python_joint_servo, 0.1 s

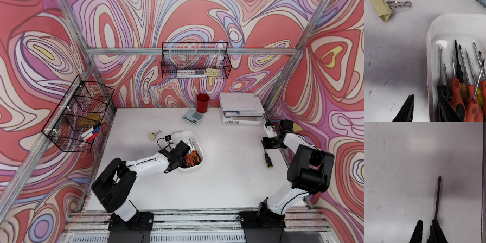R joints -22 100 64 -30 -10 -22, 376 -427 72, 43 1 -90, 3 -100 0, 12. L joints -44 92 51 -23 -31 -50, 312 118 82, 63 10 -77, 23 -97 6, 30. Camera -129 68 898, 64 -1 -77, -1 -100 0
right.servo_j([-0.380, 1.749, 1.110, -0.523, -0.174, -0.383])
right.gripper.move(0.012)
left.servo_j([-0.767, 1.599, 0.896, -0.402, -0.539, -0.867])
left.gripper.move(0.030)

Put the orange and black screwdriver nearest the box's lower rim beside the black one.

right.servo_j([-0.244, 1.695, 1.108, -0.608, -0.105, -0.257])
left.servo_j([-0.699, 1.472, 0.904, -0.468, -0.507, -0.789])
